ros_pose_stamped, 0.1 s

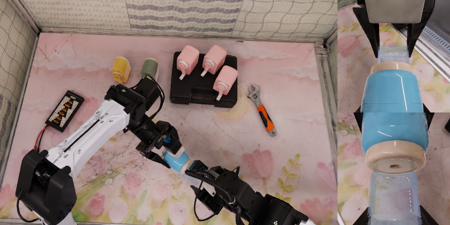R 169 -63 148, 40 54 -74, 81 -58 1, 54. L 228 16 174, -46 -67 -58, -82 58 -1, 56. Camera 77 22 911, 35 1 -94, 5 -100 0
right_pose: {position: {x: 0.1688, y: -0.0631, z: 0.1483}, orientation: {x: -0.829, y: -0.427, z: -0.323, w: 0.161}}
right_gripper: {position: 0.0540}
left_pose: {position: {x: 0.2276, y: 0.0162, z: 0.1743}, orientation: {x: 0.407, y: -0.791, z: 0.214, w: 0.403}}
left_gripper: {position: 0.0564}

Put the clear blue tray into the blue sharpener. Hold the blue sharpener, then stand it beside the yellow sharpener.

right_pose: {position: {x: 0.1766, y: -0.0525, z: 0.1521}, orientation: {x: -0.825, y: -0.424, z: -0.333, w: 0.169}}
right_gripper: {position: 0.0128}
left_pose: {position: {x: 0.2253, y: 0.0150, z: 0.1763}, orientation: {x: 0.407, y: -0.788, z: 0.214, w: 0.409}}
left_gripper: {position: 0.0151}
